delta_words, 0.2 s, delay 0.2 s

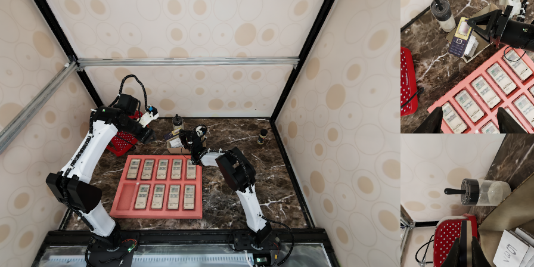R -101 758 645, -45 23 86, 23 96 -14, 14. L -230 617 506, 30 88 38, 78 0 -63, 64. Camera 885, 0 77 64, 100 0 0

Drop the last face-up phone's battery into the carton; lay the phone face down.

R right 4 down 8 near 1 tipaway 10 ccw 5 tipright 21 close 14 L open 1
